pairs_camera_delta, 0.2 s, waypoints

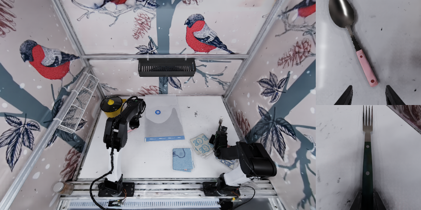R 441 236 950, 36 -17 92, 89 36 -29, 14. L -190 154 957, -30 62 72, -14 -78 61, 47. Camera 897, 0 -64 -77

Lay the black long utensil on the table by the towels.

R: position x=+7 y=+8 z=-3 rotation rx=+0.0 ry=+2.7 rz=+0.9 grip=-14 | L: position x=-10 y=+9 z=-1 rotation rx=-2.0 ry=-1.6 rz=+1.1 grip=-1
